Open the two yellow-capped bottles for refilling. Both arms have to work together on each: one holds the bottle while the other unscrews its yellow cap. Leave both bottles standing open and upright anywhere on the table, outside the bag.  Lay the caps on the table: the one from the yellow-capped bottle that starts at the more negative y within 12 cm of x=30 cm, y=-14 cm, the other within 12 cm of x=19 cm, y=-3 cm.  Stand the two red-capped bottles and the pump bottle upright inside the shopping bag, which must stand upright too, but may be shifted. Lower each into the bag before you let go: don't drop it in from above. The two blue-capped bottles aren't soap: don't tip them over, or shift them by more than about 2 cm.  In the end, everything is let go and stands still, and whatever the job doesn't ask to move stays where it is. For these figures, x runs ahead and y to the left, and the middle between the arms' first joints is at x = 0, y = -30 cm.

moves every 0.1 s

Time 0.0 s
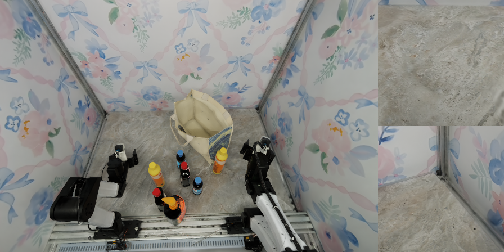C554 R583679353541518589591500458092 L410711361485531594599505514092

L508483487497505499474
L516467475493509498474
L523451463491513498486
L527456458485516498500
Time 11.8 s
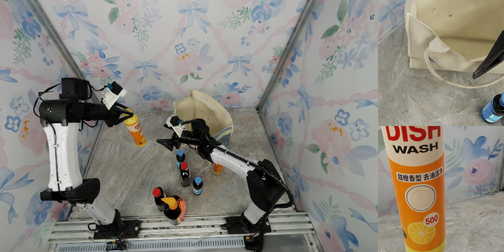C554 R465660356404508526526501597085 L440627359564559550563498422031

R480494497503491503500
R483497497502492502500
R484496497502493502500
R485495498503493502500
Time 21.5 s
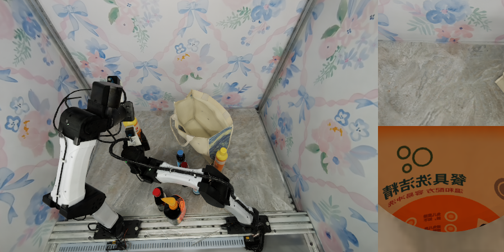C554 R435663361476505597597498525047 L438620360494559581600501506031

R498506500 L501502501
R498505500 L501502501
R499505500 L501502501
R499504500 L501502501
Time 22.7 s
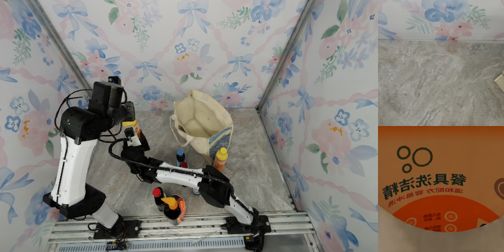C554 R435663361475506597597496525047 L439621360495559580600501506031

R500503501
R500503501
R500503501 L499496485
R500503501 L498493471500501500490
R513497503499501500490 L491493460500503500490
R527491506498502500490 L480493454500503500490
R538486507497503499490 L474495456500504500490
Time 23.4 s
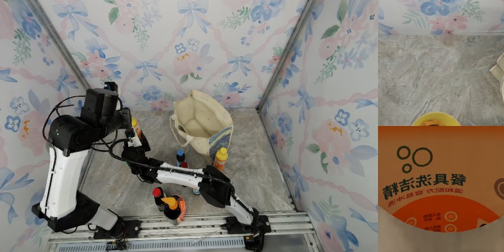C554 R436665360475507596596493526047 L438619350498559581600500502031

R547477508497503501490 L475502462500507500490
R553466511498504504490 L475512469499509501490
R556464511498504505490 L478517473499511501490
R543473508498503504490 L488508482501511500490
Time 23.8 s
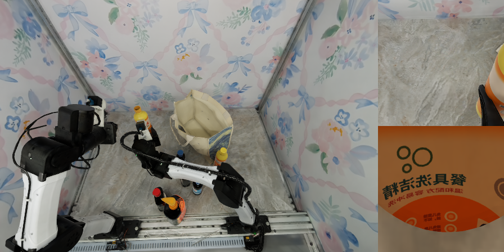C554 R450657364478509597597494522047 L428624339501561579600500498031

R540481506498503503490 L494511486502513500490
R539488506498502501490 L496518488502515500490
R544492506497502499490 L493528486501515501490
R537492505497501500490 L498516488503514500490
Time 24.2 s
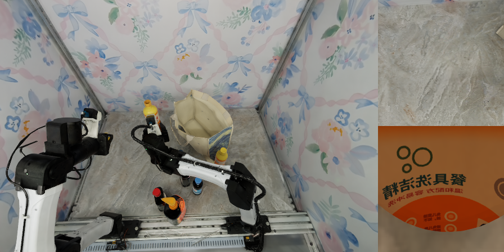C554 R460652366480510597598494520047 L423633333507564577600499491031

R541485507498502501490 L503515489505516500490
R543483507499503502490 L504521491505517500490
R547484506499503502490 L501533490503517500490
R538489505 L504520492504515500490
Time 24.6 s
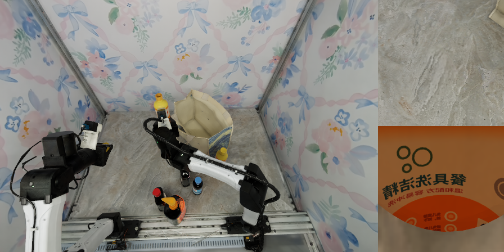C554 R472647369483511598598495517047 L420644329515564575598498482031

R538490505 L507518493505516500490
R539491505499501501490 L507521493506517501490
R544493506498501500490 L504534491504517501490
R536494505 L505523493504514501490
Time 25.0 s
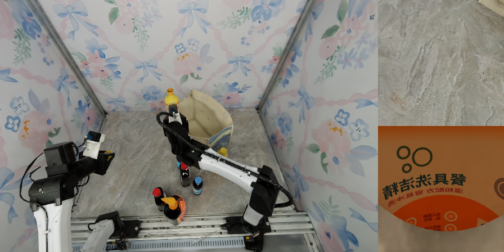C554 R481644371484511598599496516047 L419653327522564574596497473031

R538492505499502501490 L508520494505516501490
R538493505499502500490 L508521495505516501490
R543495506 L505533493503516500490
R536497505 L506525494503514500490
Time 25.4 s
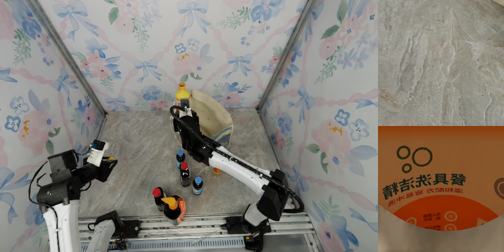C554 R492640374487511599599497514047 L419663325529564571593498464031

R539496505500502500490 L507524494504515500490
R539495505 L508525494505515501490
R543496506499501500490 L507534493504515500490
R535496504 L507525494504513500490
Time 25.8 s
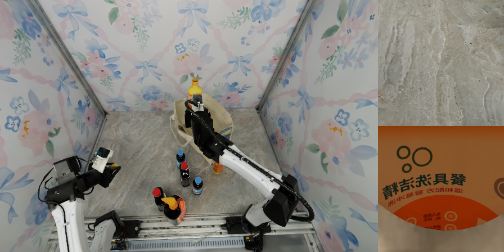C554 R506637378491511599599497510047 L419677323537564567589497454031

R537495504500501500490 L507524495505513500490
R537497504500500500490 L507525496505514500490
R540498505499500499490 L507534495504515500490
R533499505 L506525496503512500490
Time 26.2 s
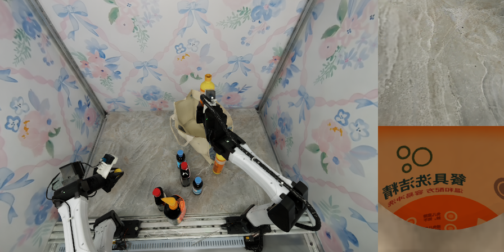C554 R516635380493511599600497508047 L420686321542564564584498446031

R534498505500501500490 L507525498504512500490
R535498504 L507527499504512500490
R539496505500500500490 L507536498503512499490
R533497503 L506526499503510499490
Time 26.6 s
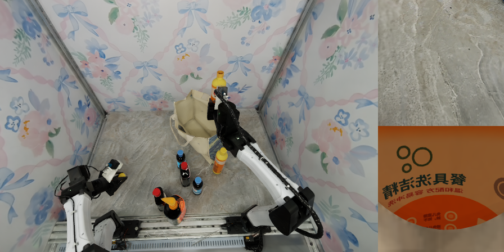C554 R530633384497513599600497504047 L421700320549566557578497437031

R534497503 L505525500504509499490
R534497504501499501490 L506527502505509499490
R538497505502499501490 L507536500503509499490
R531497503 L506525501503508499490
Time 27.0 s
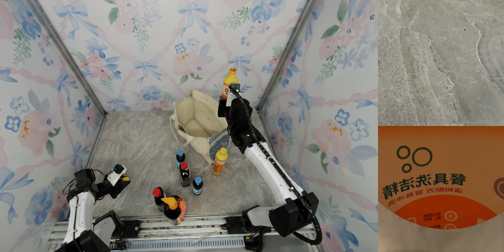C554 R542633386500514599600497501047 L421711320552567553574497433031

R531501503502500501490 L504524503504507499490
R532503504 L504526504505506500490
R532505504502498501490 L505531501504506499490
R537509505503500501490 L505528501504505499490
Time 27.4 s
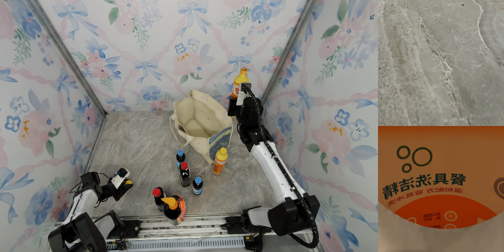C554 R552635388501515599600497500047 L422721319554567551571496430031

R536511505504501501490 L504522504505504499490
R530509505505499500490 L503517505506504499490
R528509506506499500490 L503513504505503499490
R528509507508499500490 L504510503504503499490
